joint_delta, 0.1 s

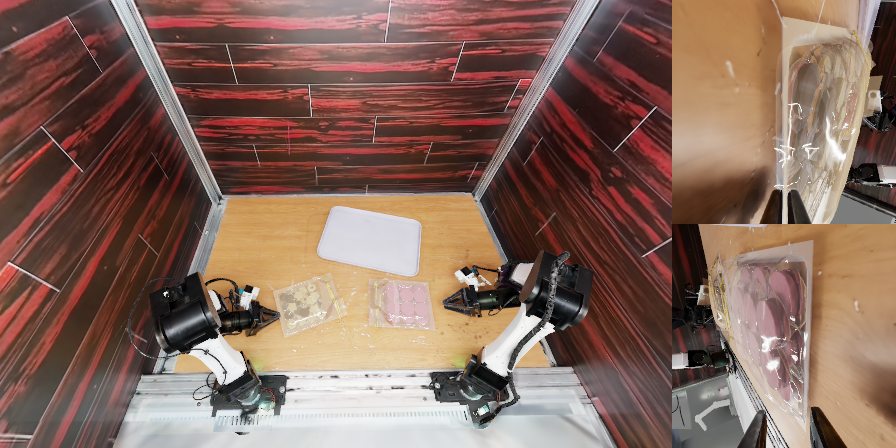R joints -35 111 51 -72 -51 -48, 217 -291 49, 9 88 -47, -6 -47 -88, 24. L joints 30 99 29 -39 60 19, 202 254 19, 28 -84 -47, 20 -42 88, 2. Camera -120 70 885, 62 -1 -78, -2 -100 0

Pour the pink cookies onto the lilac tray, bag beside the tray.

R500500500500500500501 L490486498519499490498
